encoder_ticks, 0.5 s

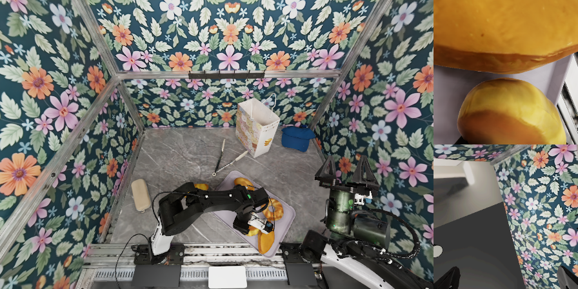R joints 50 18 26 45 50 68, 170 -306 456, 83 -21 52, 56 27 -79, 94. L joints -67 114 76 -47 16 49, 101 -63 39, -21 -18 -96, -87 48 11, 59. Camera -115 62 881, 63 0 -77, -1 -100 -1
2616,2250,2346,2565,2619,2818,94,1281,3340,2914,1514,2228,2600,59

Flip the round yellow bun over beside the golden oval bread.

2616,2250,2346,2565,2619,2818,94,1286,3298,2963,1437,2230,2606,56
